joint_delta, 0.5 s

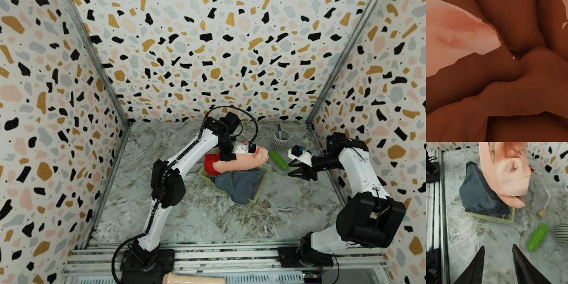R joints -18 87 76 -79 -45 -89, 280 -267 201, 21 67 -71, 95 -30 -1, 44. L joints -39 128 130 -73 14 58, 364 -45 170, 9 -40 -91, -98 14 -16, 12. Camera -125 62 875, 64 -2 -77, -2 -100 0

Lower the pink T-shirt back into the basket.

R500500500500500500501 L500498509487496495488
